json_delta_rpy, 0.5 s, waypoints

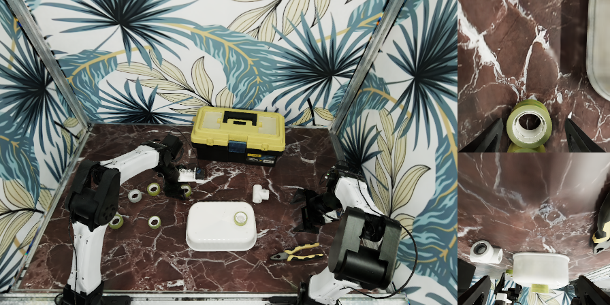R 259 -300 86, 8 50 -86, -100 4 -7, 89. L 389 87 24, -2 -34 -94, -100 -1 2, 69. Camera -115 -58 883, 62 -2 -78, 0 -100 3

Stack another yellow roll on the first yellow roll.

{"right": {"position": {"x": 0.1, "y": 0.0, "z": 0.3}, "rotation": {"roll": 0.0, "pitch": 0.1, "yaw": 0.0}, "grip": 1.00}, "left": {"position": {"x": 1.9, "y": -0.7, "z": -2.1}, "rotation": {"roll": 0.3, "pitch": -0.2, "yaw": 0.9}, "grip": 0.78}}
